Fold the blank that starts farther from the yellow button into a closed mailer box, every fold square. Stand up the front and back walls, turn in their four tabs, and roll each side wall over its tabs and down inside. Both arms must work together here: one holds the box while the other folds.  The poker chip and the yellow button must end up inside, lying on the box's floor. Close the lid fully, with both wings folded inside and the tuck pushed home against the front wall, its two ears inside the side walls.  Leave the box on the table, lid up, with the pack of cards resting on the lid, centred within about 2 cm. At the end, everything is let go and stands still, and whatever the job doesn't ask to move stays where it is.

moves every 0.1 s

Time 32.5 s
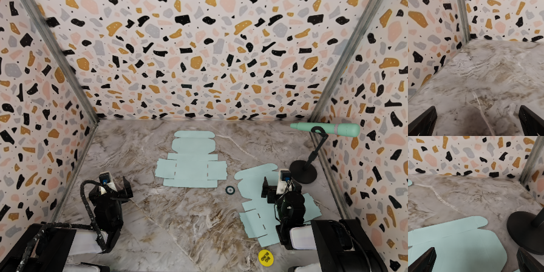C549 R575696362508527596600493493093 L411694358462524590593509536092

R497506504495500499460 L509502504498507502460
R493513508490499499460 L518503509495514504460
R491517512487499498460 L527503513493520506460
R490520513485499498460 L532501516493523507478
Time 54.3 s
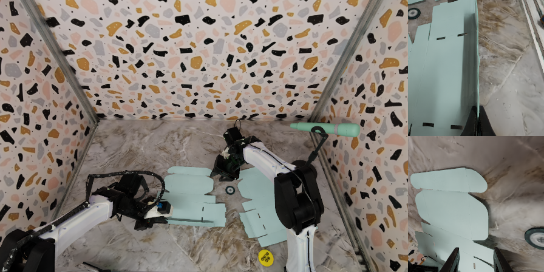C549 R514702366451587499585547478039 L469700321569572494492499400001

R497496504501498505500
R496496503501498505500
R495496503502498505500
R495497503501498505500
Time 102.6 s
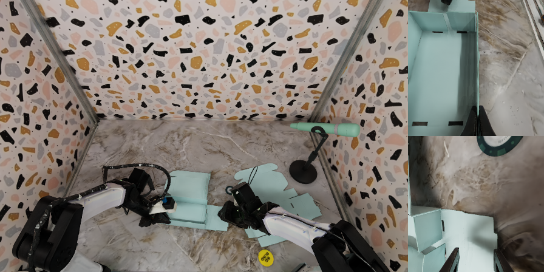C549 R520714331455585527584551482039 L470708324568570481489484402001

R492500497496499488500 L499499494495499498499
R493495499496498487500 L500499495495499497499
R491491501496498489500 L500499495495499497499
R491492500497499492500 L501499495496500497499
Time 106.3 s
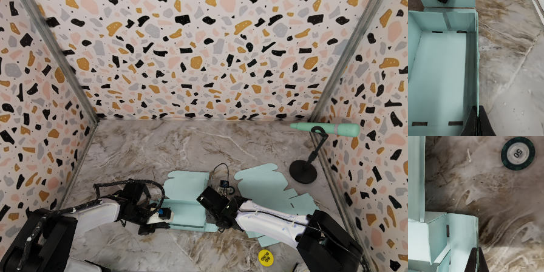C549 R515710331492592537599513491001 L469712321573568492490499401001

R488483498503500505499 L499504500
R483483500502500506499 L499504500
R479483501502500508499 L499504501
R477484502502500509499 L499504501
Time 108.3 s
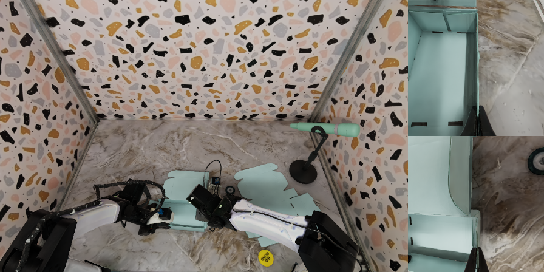C549 R505703332485590540598520492001 L469712321573568493491499400001

L499503500
R499499500500500501539 L499503500
R499500500500500501539 L499503500
R500500500500500500525 L499504500
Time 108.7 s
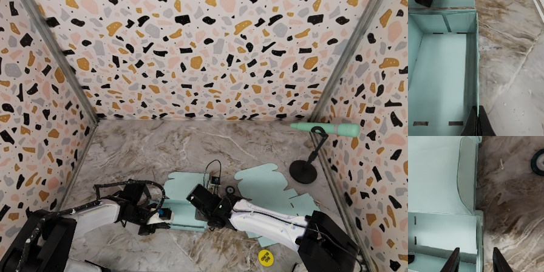C549 R504703333483590541597522492038 L469712321573568493491499400001

R502501499 L499504500
R503501499 L499503500
R503501499 L498503500
R503501499 L498504500
R505494506507503498500 L498503500
R507487512515505498500 L498504500
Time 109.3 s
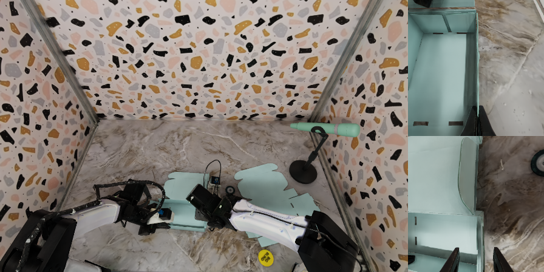C549 R504703333484589542597521492038 L470712321573568493490499400001

R510479515522507498500 L498503500
R512473516526508499500 L498503500
R517471512523506499500 L498503500
R520471508519504499500 L498504500
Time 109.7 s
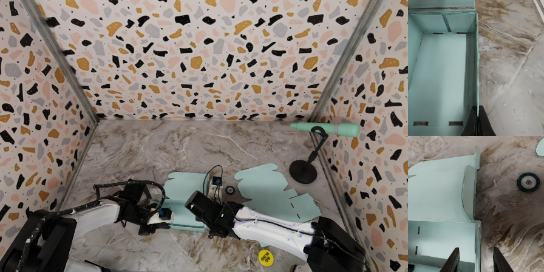C549 R507697335488580558598520493038 L470712321573568493490499400001

R526478506514503500500 L498503500
R528484504510501501500 L498503500
R523496506508501502500 L498503500
R517505509508503504500 L498503500
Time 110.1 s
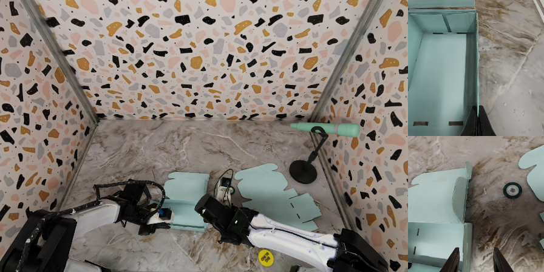C549 R513695334487576564597522494038 L470712321573568493490499400001

R507514508506503502500 L498503500
R500519506504503499500 L498503500
R488513506504503499500 L498503500
R482510506503503499500 L498503500
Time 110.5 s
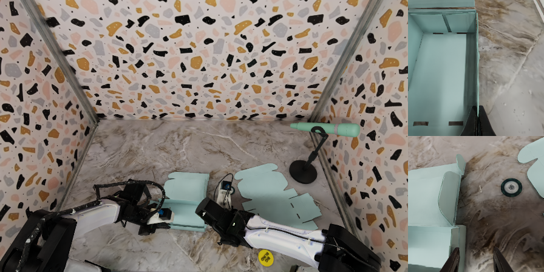C549 R513702334490576564598520492038 L470712321573568493490499400001

R475505506504502501500 L498503500
R469499510506502505500 L498503500
R473504510506502505500 L498503500
R478510509506502505500 L498503500
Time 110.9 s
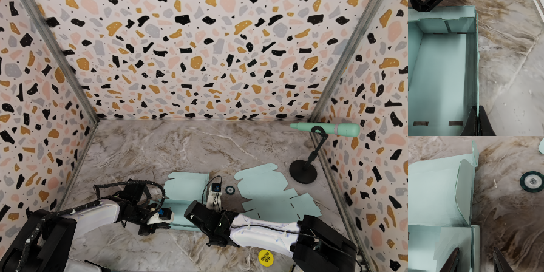C549 R505706335489576564598520493038 L470712321573568493490499400001

R486507508505502504500 L498503500
R495506507505502502500 L498503500
R502505506504502500500 L498503500
R506508504504502497500 L498503500
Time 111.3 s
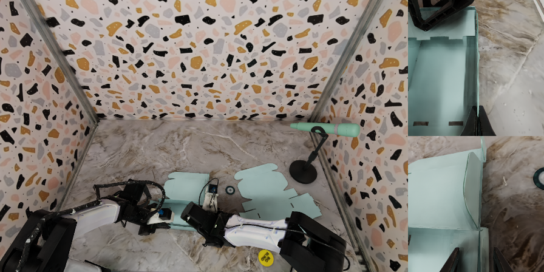C549 R502709336487574565597523494038 L470712321573568493490499400001

R510511503503502496500 L498503500
R512512502503502495500 L498503500
R511509502503501496500 L498503500
R510507502502502496500 L498503500
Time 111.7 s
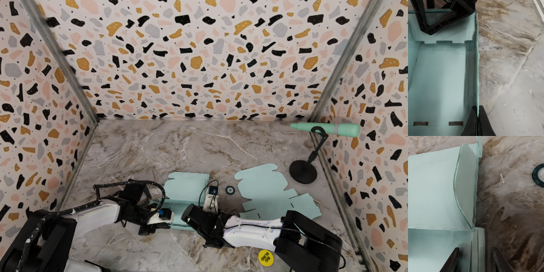C549 R503711336489575565598521493038 L470712321573568493490499400001

R511507502502501495500 L498503500
R512509501502502495500 L498503500
R512509501502502495500 L498503500
R512507501502501495500 L498503500
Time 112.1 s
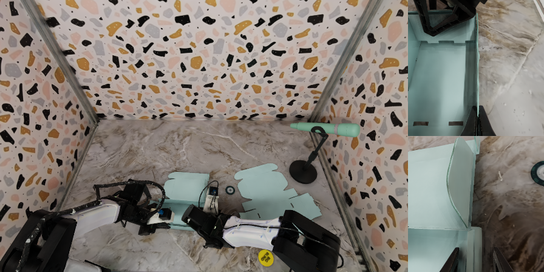C549 R504713336490575565598519493038 L470712321573568493490499400001

R510505502502501496500 L498503500
R509503502502501497500 L498503500
R509503502502501497500 L498503500
R509503502502501497500 L498503500
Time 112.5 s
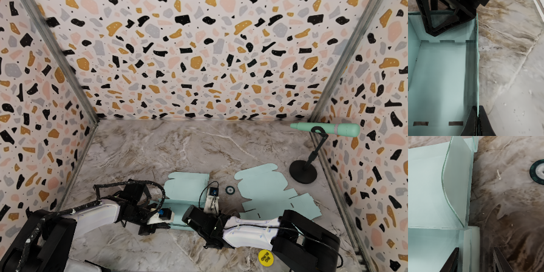C549 R505714336491575565598518493038 L470712321573568493490499400001

R507502502502501497500 L498503500
R504500502502501498500 L498503500
R502499501 L498503500
L498503500
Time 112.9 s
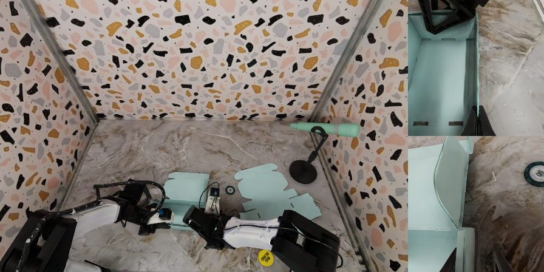C549 R506714336493575566598516492038 L470712321573568493490499400001

L498503500
L498503500
L498503500
L498503500
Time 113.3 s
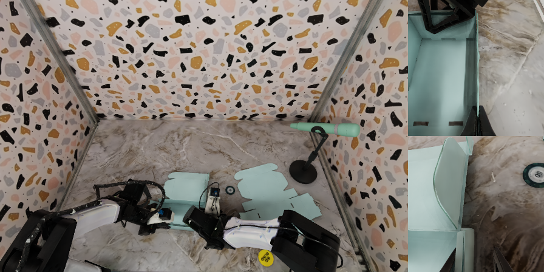C549 R506714336493574567598516492038 L470712321573568493490500400001

R503503499499500495461 L498503500500500502531
R507504498499501490461 L498503500500500502531
R504503498499501486483 L491495492497503502521
R498501499498501485495 L482488484493505502500
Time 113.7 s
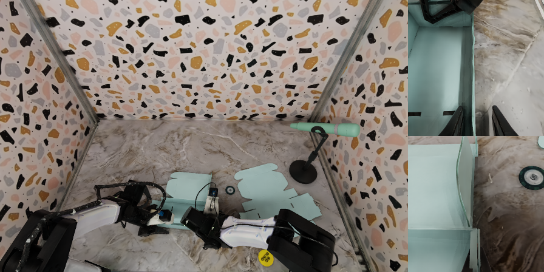C549 R507714336500574567599507492005 L468714319570570490489497401031

R493501499498501489495 L476476489493502501500
R490500500498500494495 L473463501496497499500
R494500498 L474460510496490499500
R496500498 L475463510493486499500
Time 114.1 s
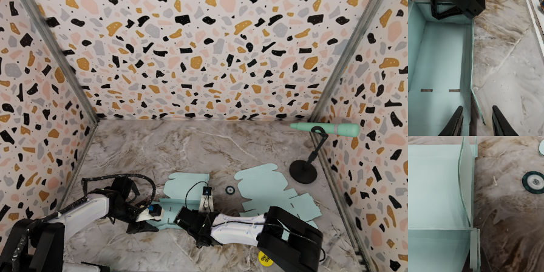C549 R505714337505574567600500492005 L459706321569571492496493400031

R497500497 L475470508488483500500
R497500497 L475474508486481500500
R497500497 L477476510485478500500
R497500497 L479477512485477500500
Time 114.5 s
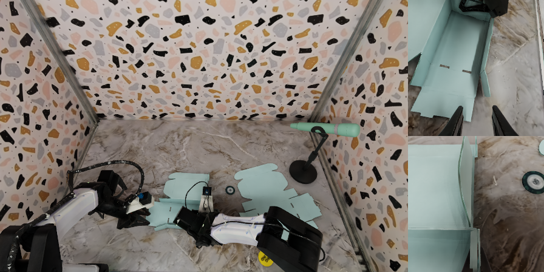C549 R505714337505574567600500492005 L451701325569573497515481403031

R497500497 L483478515485475500500
R498500498 L486479518486475500500
R498500498 L491481522486474499500
R498500499 L494483525486473499500
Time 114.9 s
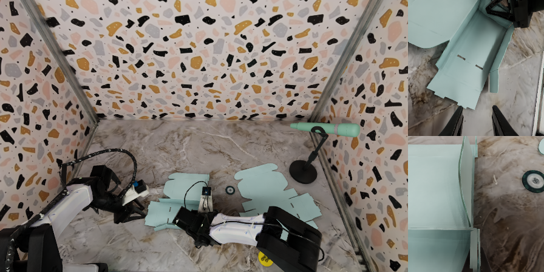C549 R504714337506575566600499492005 L447697329567574502537469412031

R498500499 L499485528485473499500
L502488532486472500500
L507491534486473500500
L511492535486474500500
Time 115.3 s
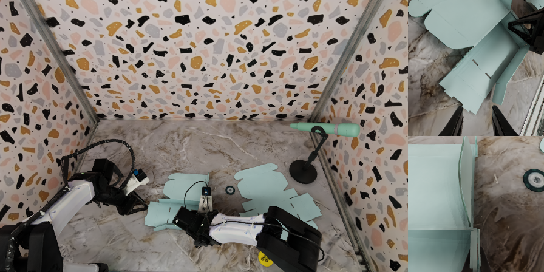C549 R504714337506575566600500492005 L448696335563577506558458430031

L512492536487474500500
L512492537487473500500
L512491536488473500500
L512491536488474499500
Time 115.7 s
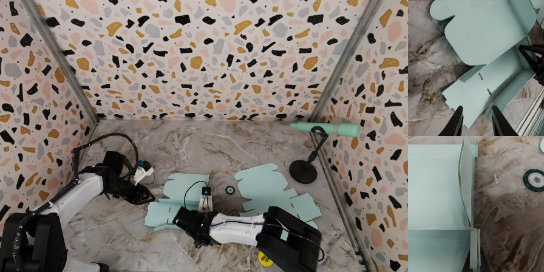C549 R504714337506575566600500492005 L453697343559580508573451452031

L512491536488474499500
L512492535489475500500
L509491528493481499500
L508491525494483499500
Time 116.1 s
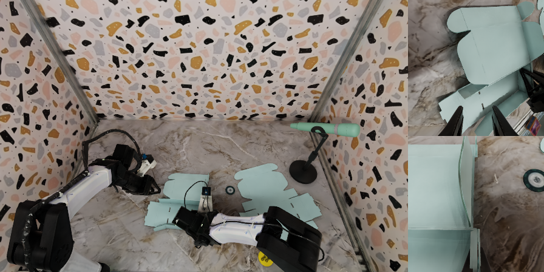C549 R504714336506575566600500492005 L457697349555583509582448475031

L506491523495485499500
L507491523496487499500
L507491521497488499500
L506491519498490499500
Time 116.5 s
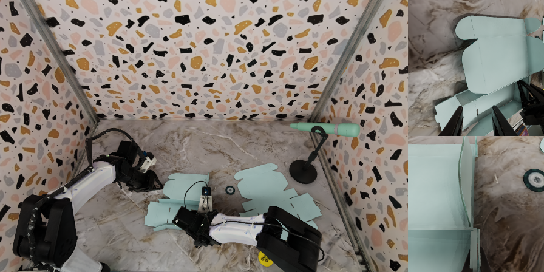C549 R504714336506575566600500492005 L458697352553584510585448488031

L506490518500494499500
L507490518502497498500
L508490517503499498500
L507490514503499498500
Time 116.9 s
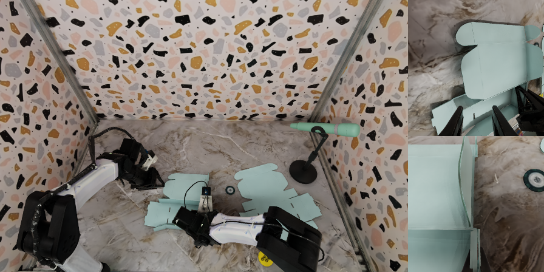C549 R504714336506575565600500492005 L460697355552585510585448491031

L505490513503499498500
L503490512504499498500
L503490512504499498500
L503491511504500498500
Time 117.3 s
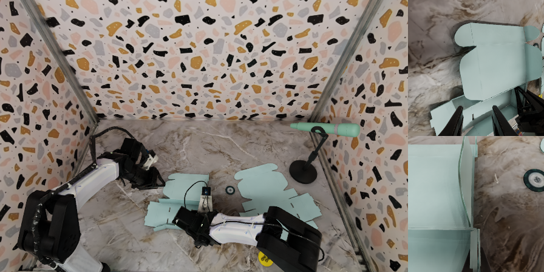C549 R504714336506575565600500492005 L460697355552585510585448492031

L503491511504500498500
L503492510503500498500
L502494507
L501497503
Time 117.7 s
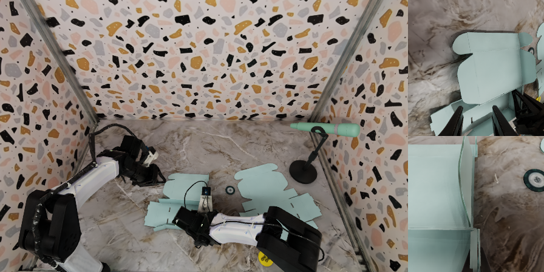C549 R504714336506575565600500492005 L460695358553584513585448490031

hold
hold
hold
hold
hold
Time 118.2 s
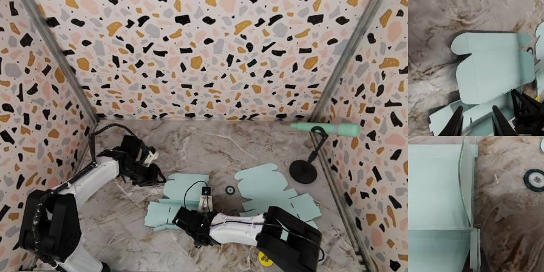C549 R504714336505575565600500492005 L461695358554584512584447490031

hold
hold
L501507497493499500524
L503513494486499501524
